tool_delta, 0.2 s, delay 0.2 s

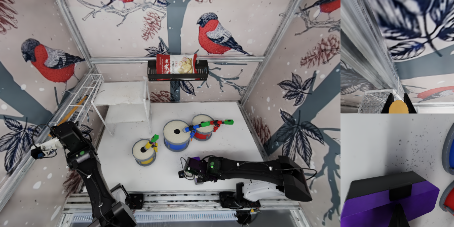R 146 794 263, -8 92 38, -15 -39 91, 0. L -506 498 335, -89 9 44, 0 -98 21, 13. Camera 879, 0 76 65, 100 0 0

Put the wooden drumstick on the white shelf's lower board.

R504507483496494500500 L500496499501500500487
